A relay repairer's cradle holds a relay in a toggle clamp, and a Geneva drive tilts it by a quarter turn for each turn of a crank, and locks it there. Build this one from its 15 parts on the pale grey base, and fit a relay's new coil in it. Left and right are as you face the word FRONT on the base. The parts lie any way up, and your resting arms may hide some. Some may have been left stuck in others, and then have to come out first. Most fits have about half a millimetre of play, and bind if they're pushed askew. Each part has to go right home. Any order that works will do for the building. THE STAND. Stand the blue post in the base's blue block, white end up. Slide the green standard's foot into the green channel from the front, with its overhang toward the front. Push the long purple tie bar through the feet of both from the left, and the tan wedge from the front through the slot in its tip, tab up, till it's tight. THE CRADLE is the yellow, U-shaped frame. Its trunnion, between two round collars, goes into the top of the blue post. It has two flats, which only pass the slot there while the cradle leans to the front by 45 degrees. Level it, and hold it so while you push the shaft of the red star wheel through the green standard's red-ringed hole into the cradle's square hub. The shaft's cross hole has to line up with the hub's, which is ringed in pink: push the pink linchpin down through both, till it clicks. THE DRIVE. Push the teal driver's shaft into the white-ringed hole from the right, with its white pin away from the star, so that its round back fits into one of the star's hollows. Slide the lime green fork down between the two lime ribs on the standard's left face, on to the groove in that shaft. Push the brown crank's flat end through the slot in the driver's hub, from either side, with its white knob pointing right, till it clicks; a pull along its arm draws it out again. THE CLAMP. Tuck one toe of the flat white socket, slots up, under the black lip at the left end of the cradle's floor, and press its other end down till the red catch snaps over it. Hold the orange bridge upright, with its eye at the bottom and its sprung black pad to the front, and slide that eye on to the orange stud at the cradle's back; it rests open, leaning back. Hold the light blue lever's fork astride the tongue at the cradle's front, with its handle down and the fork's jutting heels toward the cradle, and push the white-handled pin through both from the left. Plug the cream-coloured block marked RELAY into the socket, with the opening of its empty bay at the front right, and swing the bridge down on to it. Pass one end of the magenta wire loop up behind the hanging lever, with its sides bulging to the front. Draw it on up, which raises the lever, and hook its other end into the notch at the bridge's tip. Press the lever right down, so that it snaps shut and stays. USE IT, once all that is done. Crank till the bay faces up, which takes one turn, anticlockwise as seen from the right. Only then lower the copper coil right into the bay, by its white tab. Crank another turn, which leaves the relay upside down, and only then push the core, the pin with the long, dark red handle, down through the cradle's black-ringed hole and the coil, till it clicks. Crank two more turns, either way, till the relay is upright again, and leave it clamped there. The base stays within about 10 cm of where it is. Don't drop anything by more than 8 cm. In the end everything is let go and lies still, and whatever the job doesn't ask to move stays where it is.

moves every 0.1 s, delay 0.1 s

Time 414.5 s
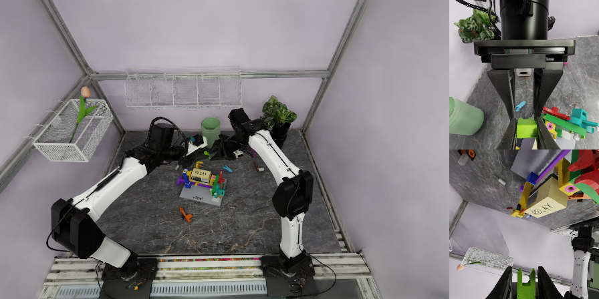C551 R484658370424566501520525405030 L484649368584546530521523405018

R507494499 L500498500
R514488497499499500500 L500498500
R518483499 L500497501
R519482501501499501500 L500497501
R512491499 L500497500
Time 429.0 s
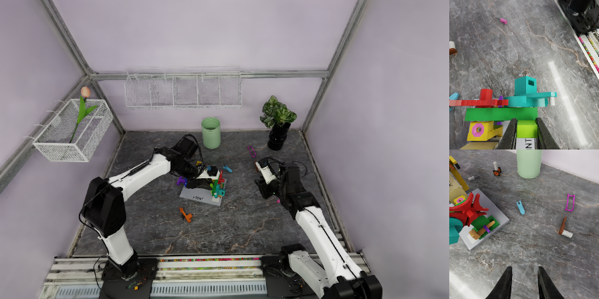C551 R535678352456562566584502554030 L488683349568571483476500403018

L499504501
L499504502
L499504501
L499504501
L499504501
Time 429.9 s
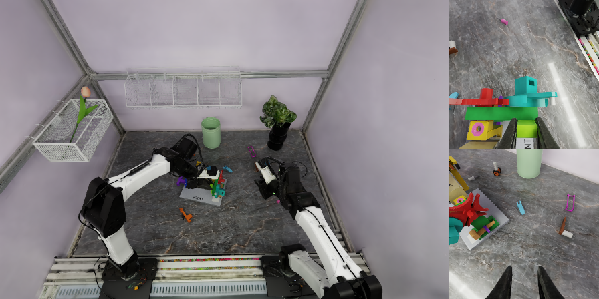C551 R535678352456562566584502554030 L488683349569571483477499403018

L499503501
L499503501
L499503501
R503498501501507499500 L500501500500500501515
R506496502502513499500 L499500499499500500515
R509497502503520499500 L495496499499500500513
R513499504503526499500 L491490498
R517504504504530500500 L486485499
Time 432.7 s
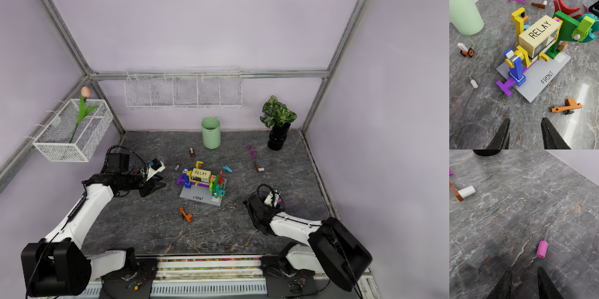C551 R556713344545557569584499446030 L435678354563567540553500415031

R511498500507520497500 L472490497503487496500
R512497498507518496500 L477491497503488496500
R511497497505517494500 L478491498503488496500
R511497496504514494500 L483490499503491496500
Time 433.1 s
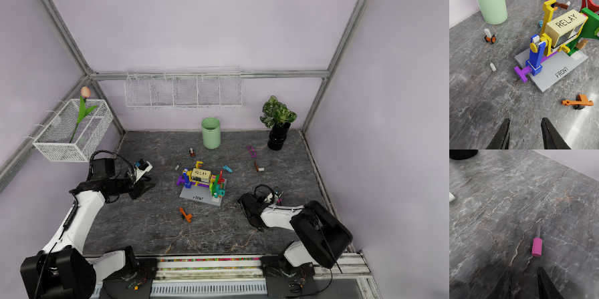C551 R557715344556556561573502432030 L423678354556566550567500426031

R509495497504511494500 L487490500503491497500
R509494497504509494500 L490490500503492497500
R508493497503507493500 L492491499503492498500
R507493498502506493500 L491490500503492499500
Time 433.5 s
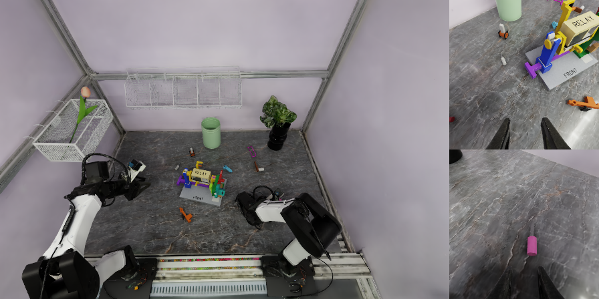C551 R558717343561555556565505424030 L418678354552565556574499433031

R506493499502506492500 L491491500503492499500
R506493499501505492500 L490492501503492500500
R506493499501504492500 L491493501503493500500
R507492498501502492500 L494492500503491500500
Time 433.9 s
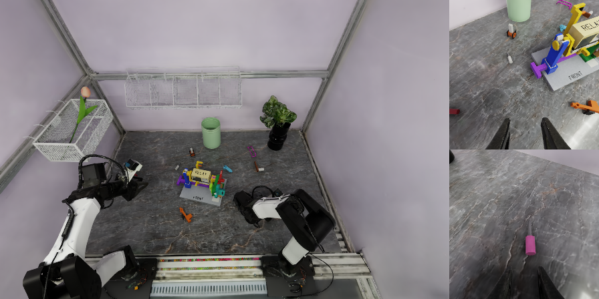C551 R558717344564555553560506420030 L415677354548564560579498439031

R506492499501501492500 L496491499503489499500
R506492499500500491500 L497490499503491499500
R506492499500500491500 L498490501503494500500
R505493500500500492500 L499492502503497500500
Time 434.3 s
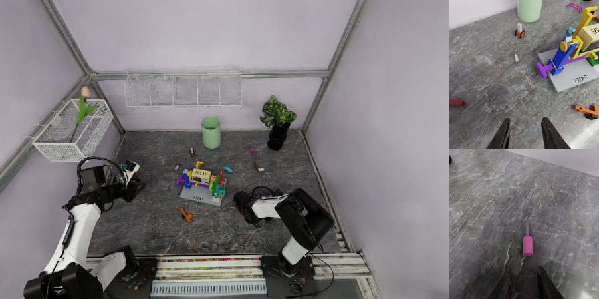C551 R558717343566554552559505420030 L414677354543563565584498446031

R503495500501500495500 L500493501
R502496500501500497500 L500493500
L501492500
L501493500
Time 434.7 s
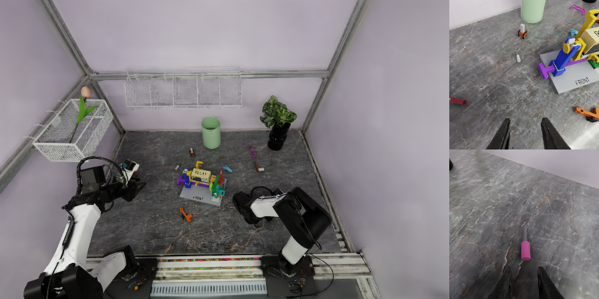C551 R559715343569550552559502420030 L413676354542563566585498448031

L501495501
L500497501
hold
hold
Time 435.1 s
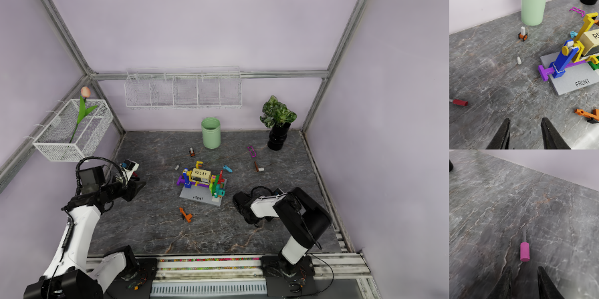C551 R560715343569549552559502420030 L413675354541562567586499448031

hold
R504505506499498503500
R507509510499496505500
R509511512499495506500
R508510512499496506500
R503508513500496506500
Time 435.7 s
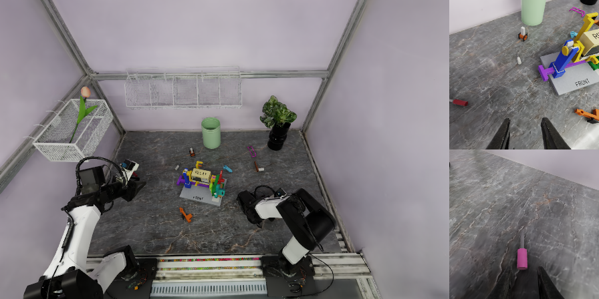C551 R563717344568551553560502420030 L413675354541562567586499448031

R502507511500496505500
R502507508500497504500
R503507507499498503500
R504506506499499503500
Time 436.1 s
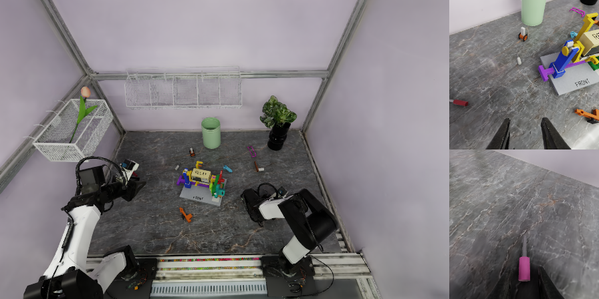C551 R564718347566552554562502422030 L413675354541562567586499448031

R505507505
R503508502498499502500
R501508501498498502500
R500507500498498502500
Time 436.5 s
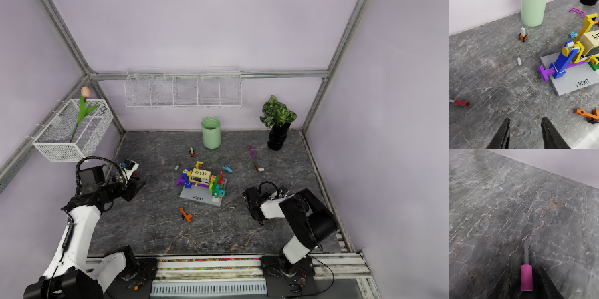C551 R566718348567552554562503421030 L413675354541562567586499448031

R500507500498499502500
R500506499498499502500
R500506499499499503500
R500505500
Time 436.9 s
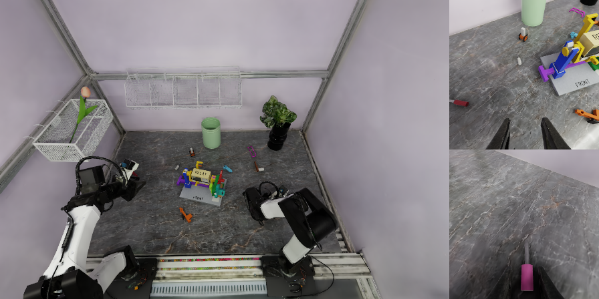C551 R566719348566552554562502422030 L413675354541562567586499448031

R500503500
hold
hold
hold
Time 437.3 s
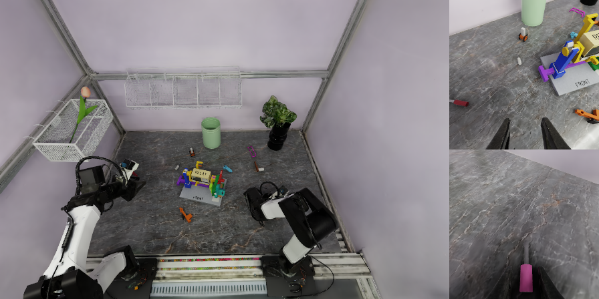C551 R566720348565553554563502422030 L413675354541562567586499448031

hold
R500501500500500501470
R500501500500500501470
R499501500500500501489
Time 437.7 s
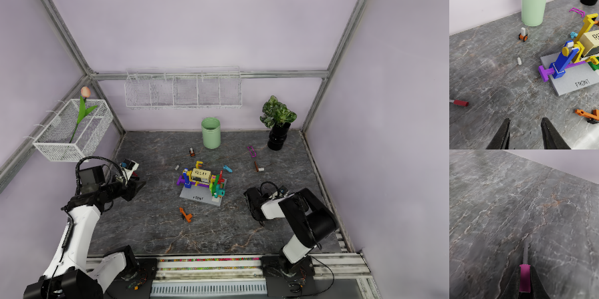C551 R566720348565553554563503422011 L413675354541562567586499448031

R500501499499500500490
R500501499499500500490
R500501499499500500490
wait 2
R501492498498500499490
R502483496497500498490
R501475498
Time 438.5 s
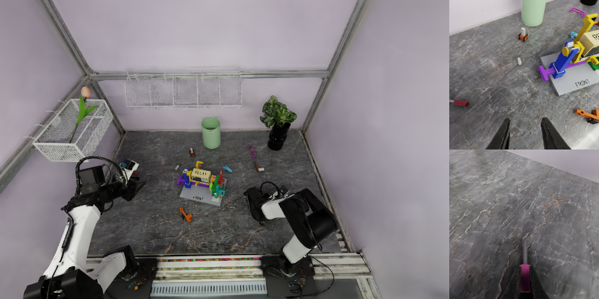C551 R566720348564554554563502422011 L413675354541562567586499448031

R501468502501501498490
R501475503502501497490
R503484502501501497490
R503491501501501496490
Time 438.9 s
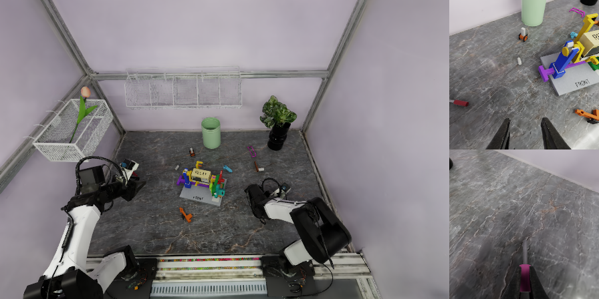C551 R565714347563556553563502423011 L413675354541562567586499448031

R502492502502501496490
R502491504503501497490
R502491504503501497490
R502491504503501497490
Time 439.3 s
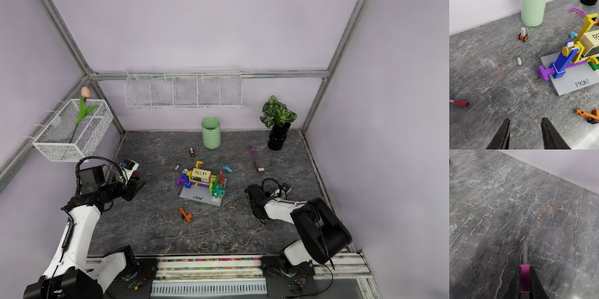C551 R566714347564557552563501423011 L413675354541562567586499448031

R502491504503501497490
R502493503503501497490
R502495502
R501497501
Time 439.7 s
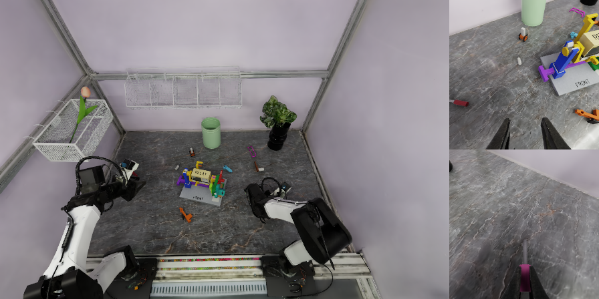C551 R566712348565554553563501422011 L413675354541562567586499448031

hold
hold
hold
hold
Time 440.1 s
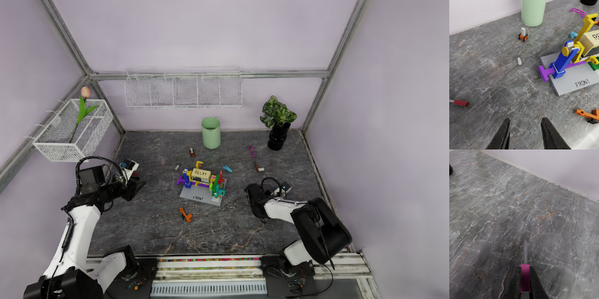C551 R566712348566553553562501422011 L413675354541562567586499448031

R491492500497499505490
R482485499494499510490
R470478501493499517490
R461481498490498523490
R458487494486498525490
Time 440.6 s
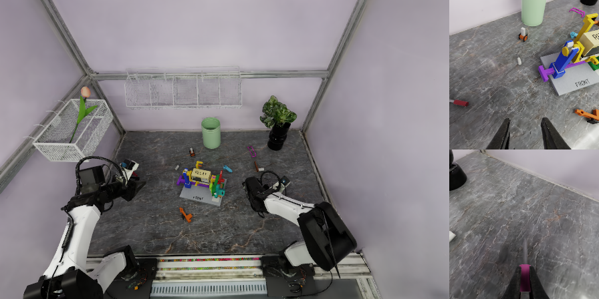C551 R560703352560558555562508422011 L413675354541562567586499448031

R457490491484499526490
R456492490483500526490
R456494490482500525490
R468504487483500518490
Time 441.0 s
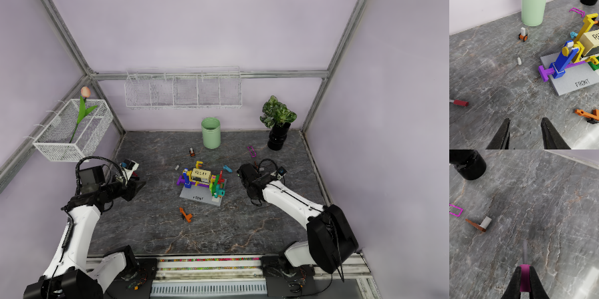C551 R547693355543574552560519422011 L413675354541562567586499448031

R467504487483500518490
R463500487482501520490
R456491493482502523490
R453488495482503525490
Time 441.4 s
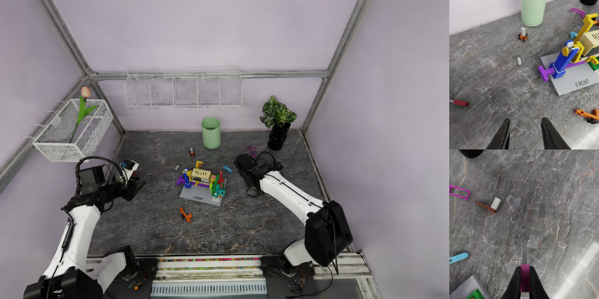C551 R538689355529585544555522420011 L413675354541562567585499448031

R454489492480503525490
R455491490479503524490
R455490489478503524490
R454489489477503524490
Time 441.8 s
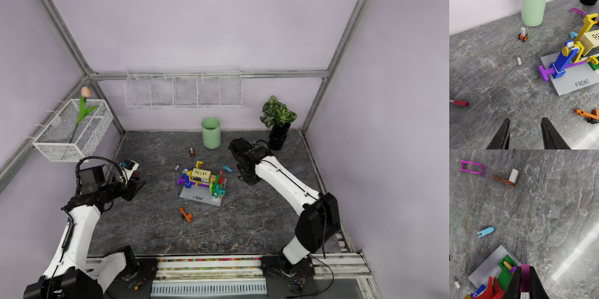C551 R524680358509593534548526416011 L413675354541562567585499448031

R454489489476504524490
R454489490476504523490
R455489489475505523490
R455489488474505523490
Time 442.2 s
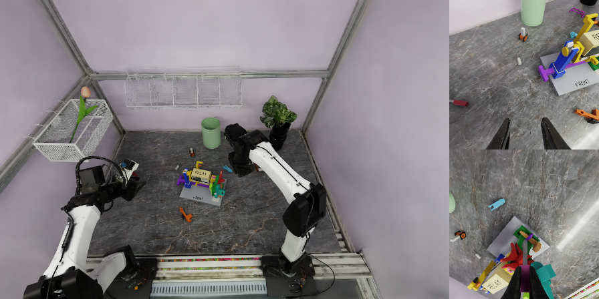C551 R510672361488597522540525412011 L413675354541562567585499448031

R455491489473505523490
R454493489473504522490
R467499487477503516490
R469506488478503515490
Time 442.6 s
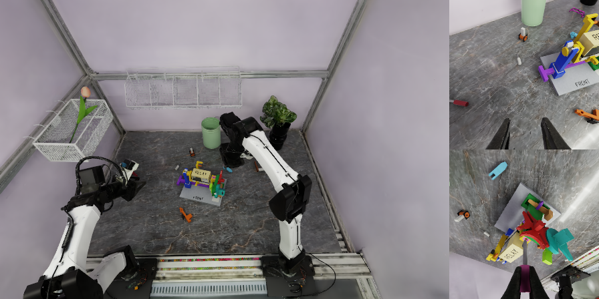C551 R498666363469595508532518407011 L413675354541562567585499448031

R471510490479503514490
R469511495480503514490
R476510496484502511490
R483513495487501508490
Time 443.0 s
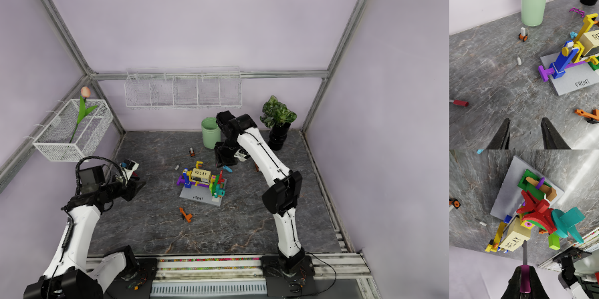C551 R490667363460591497528509404011 L413675354541562567585499448031

R488514493490501506490
R490517495491501505490
R491518496492501505490
R490512497494501506490
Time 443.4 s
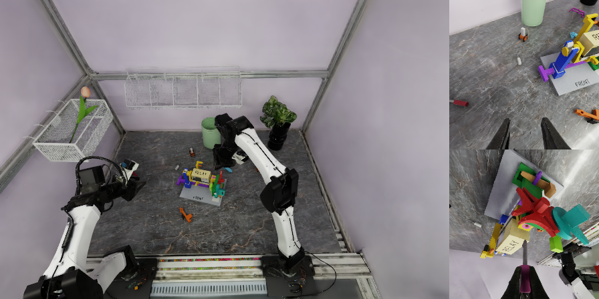C551 R489671362458591492527504404011 L413675354541562567585499448031

R490510498495500506490
R490507497495500506490
R490507497495500506490
R491506496495500506490
